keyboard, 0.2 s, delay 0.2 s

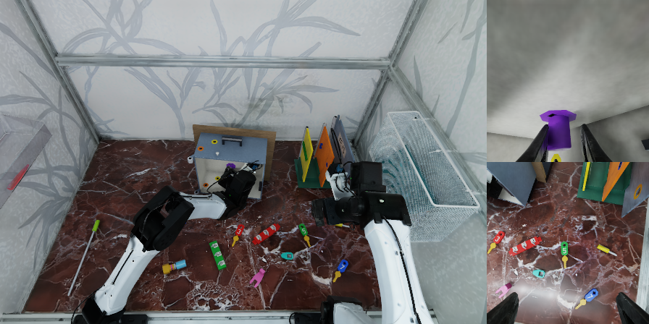R 255 664 402, -10 86 51, 98 1 19, 93. L -30 829 664, -14 30 94, 71 69 -11, 31. Camera 902, 1 76 65, 100 -2 0

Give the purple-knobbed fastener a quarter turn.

L> x1
